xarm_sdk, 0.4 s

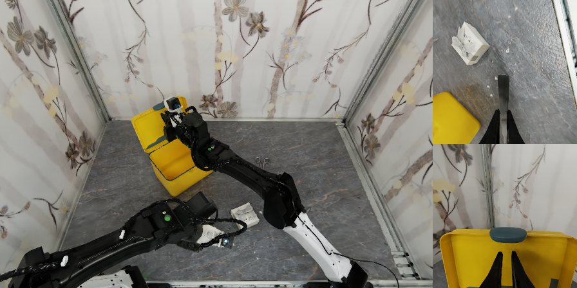R 513 244 259, 76 65 -4, 65 -76 -1, 12. L 149 105 121, 25 -31 -92, -89 29 -34, 9. Camera -137 79 879, 64 -1 -77, -1 -100 1
right.set_servo_cartesian([512.9, 244.5, 258.8, -171.1, -87.5, 32.0])
right.set_gripper_position(111)
left.set_servo_cartesian([149.3, 105.3, 120.8, -159.5, -12.0, -112.2])
left.set_gripper_position(78)

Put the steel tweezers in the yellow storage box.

right.set_servo_cartesian([512.9, 244.4, 260.8, -170.1, -87.7, 30.9])
right.set_gripper_position(110)
left.set_servo_cartesian([149.2, 105.4, 121.0, -159.5, -12.0, -112.2])
left.set_gripper_position(38)
